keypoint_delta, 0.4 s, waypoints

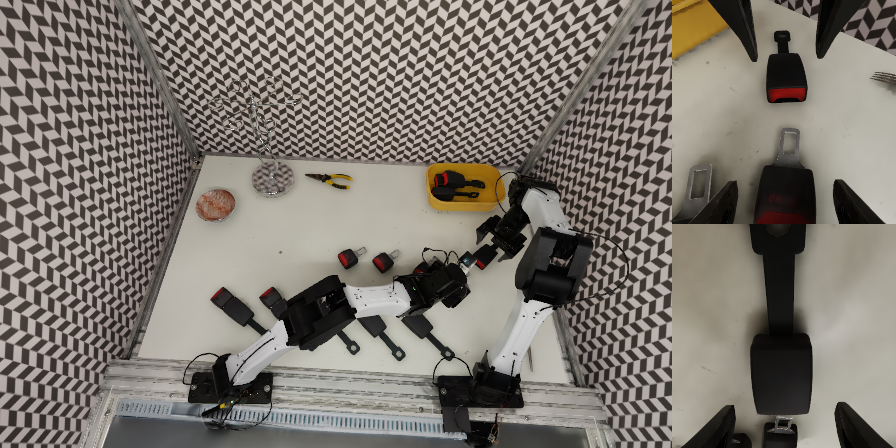R 446 913 478, -13 99 -11, 65 0 -76, 71. L 330 915 391, 64 57 51, 62 1 -79, 64. Camera 971, 0 85 53, 100 0 0

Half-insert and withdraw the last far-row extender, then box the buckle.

R501524503498499505503499497 L503524496499501507487500509
